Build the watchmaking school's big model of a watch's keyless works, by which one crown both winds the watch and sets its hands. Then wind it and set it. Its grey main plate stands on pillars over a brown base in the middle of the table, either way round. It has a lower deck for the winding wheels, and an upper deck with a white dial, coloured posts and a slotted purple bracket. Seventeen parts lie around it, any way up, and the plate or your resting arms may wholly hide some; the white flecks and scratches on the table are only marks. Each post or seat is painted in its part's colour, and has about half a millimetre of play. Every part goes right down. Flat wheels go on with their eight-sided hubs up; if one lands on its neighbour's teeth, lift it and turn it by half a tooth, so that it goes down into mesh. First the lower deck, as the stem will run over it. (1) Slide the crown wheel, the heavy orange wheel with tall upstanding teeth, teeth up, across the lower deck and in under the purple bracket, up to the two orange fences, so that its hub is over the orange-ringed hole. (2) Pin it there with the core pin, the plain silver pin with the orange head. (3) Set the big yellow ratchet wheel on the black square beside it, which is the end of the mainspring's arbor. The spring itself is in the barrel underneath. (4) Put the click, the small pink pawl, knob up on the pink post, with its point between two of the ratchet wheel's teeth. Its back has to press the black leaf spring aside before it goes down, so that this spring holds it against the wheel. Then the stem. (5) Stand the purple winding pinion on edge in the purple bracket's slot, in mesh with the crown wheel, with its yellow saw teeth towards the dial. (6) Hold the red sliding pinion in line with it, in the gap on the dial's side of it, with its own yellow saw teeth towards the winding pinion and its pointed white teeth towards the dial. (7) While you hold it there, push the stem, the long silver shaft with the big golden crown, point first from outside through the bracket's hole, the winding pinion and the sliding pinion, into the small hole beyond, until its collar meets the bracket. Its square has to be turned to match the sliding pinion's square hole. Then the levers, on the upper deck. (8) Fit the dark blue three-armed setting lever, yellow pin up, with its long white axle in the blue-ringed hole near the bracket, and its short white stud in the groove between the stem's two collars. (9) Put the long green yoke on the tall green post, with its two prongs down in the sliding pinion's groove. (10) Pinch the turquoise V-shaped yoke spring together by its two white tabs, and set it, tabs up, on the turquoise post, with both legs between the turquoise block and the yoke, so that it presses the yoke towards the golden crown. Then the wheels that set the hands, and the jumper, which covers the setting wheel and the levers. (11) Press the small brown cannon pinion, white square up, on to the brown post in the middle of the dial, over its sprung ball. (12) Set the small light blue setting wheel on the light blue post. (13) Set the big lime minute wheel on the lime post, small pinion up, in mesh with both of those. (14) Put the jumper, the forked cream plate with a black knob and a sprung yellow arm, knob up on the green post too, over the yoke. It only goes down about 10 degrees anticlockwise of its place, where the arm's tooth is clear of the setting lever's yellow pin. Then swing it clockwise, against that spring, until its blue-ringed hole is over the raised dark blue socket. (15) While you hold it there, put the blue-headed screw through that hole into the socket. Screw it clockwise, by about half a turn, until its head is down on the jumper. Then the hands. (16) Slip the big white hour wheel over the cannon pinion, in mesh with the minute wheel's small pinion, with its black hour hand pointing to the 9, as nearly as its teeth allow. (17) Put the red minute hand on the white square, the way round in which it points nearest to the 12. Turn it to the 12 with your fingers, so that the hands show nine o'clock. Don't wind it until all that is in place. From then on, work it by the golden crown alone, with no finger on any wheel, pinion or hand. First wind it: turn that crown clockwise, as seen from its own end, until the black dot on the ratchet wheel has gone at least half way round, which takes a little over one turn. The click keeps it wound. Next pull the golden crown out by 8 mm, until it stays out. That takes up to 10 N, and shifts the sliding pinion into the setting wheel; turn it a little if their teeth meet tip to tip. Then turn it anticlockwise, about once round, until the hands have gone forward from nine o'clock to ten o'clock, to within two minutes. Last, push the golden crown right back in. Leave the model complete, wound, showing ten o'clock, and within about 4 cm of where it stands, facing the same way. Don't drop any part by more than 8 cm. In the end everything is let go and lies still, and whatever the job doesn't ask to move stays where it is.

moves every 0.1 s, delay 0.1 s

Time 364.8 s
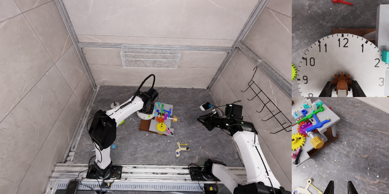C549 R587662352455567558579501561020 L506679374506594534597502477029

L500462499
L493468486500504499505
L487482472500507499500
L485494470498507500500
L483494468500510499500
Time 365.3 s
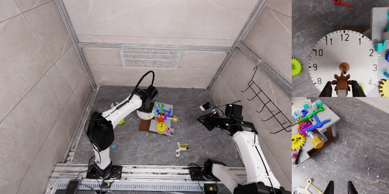C549 R587662352455567558579501561020 L503672368505595532597503475029

L483493471502511498500
L486495476502510498500
L486497480503511497500
L484501481504513496500
L486503484503511497500
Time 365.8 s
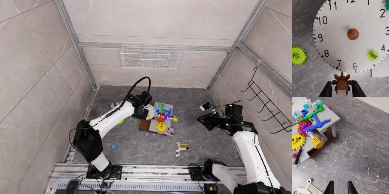C549 R587662352455567558579501561020 L494675355508596529593503463029

L483502486504511496500
L482504488505512495500
L484505490504510496500
L483505488504511496500
L483506489505513496500
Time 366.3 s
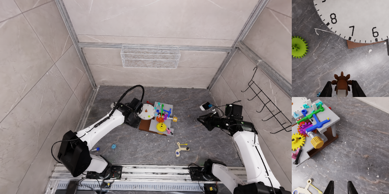C549 R587662352455567558579501561020 L486679349511595528589503455029

L486506490504511496500
L483506488504512496500
L483508488505513496500
L486507490504511497500
L485507488504513497500
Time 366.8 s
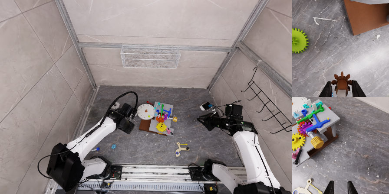C549 R587662352455567558579501561020 L476685341514596526585502447029

L483509487504514496500
L485509488503512497500
L484509486504513497500
L484510485504515497500
L485510487503512497500
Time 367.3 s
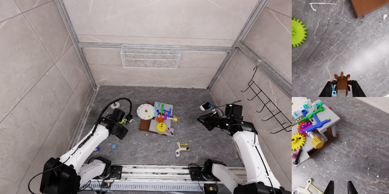C549 R587662352455567558579501561020 L467690335518595525579501439029

L485510485503514497500
L484512483502516497500
L486511484502514498500
L488511483502515498500
L490510484502515497500
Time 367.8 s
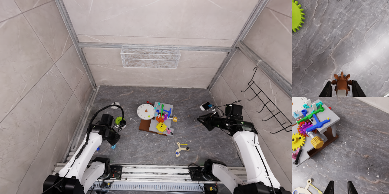C549 R587662352455567558579501561020 L457696329521595523572501430029

L488511484501513497500
L493508487501512497500
L498508490502512497500
L500508491502511497500
L500508492502509497500
